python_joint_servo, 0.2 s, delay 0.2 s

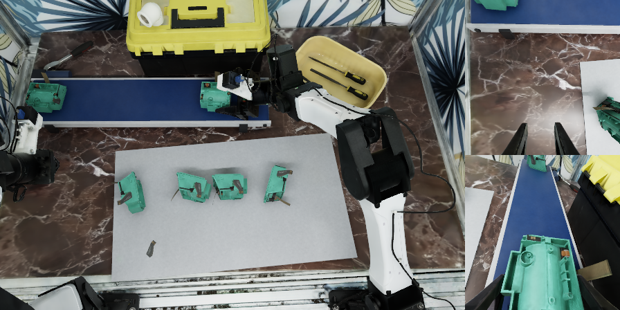R joints 21 136 95 0 -49 -49, 489 23 83, 18 89 -42, 96 -8 25, 71. L joints 23 75 56 -48 10 20, 288 393 143, 42 -1 -91, 0 -100 1, 31. Camera -4 6 871, 39 -1 -92, -2 -100 0
right.servo_j([0.360, 2.366, 1.658, 0.007, -0.858, -0.862])
right.gripper.move(0.071)
left.servo_j([0.402, 1.308, 0.982, -0.832, 0.169, 0.354])
left.gripper.move(0.031)

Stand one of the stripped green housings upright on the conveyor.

right.servo_j([0.356, 2.386, 1.652, 0.024, -0.855, -0.858])
right.gripper.move(0.057)
